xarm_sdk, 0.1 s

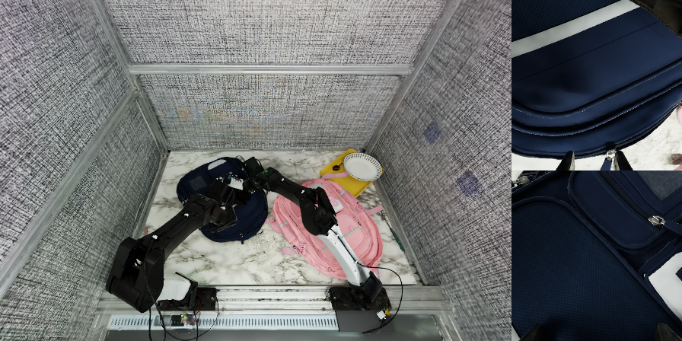R 413 168 52, 2 72 -69, 100 -1 1, 78. L 249 167 98, 21 -24 -95, 32 -90 30, 28. Camera -127 65 886, 64 0 -77, 0 -100 0
right.set_servo_cartesian([413.4, 168.4, 51.6, 178.9, -46.0, 90.0])
right.set_gripper_position(720)
left.set_servo_cartesian([248.9, 167.5, 97.6, 162.5, -6.4, 21.4])
left.set_gripper_position(256)

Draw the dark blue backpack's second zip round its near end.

right.set_servo_cartesian([404.6, 158.7, 24.6, 182.4, -41.9, 87.3])
right.set_gripper_position(708)
left.set_servo_cartesian([256.5, 208.2, 94.1, 163.6, -3.6, 21.2])
left.set_gripper_position(255)
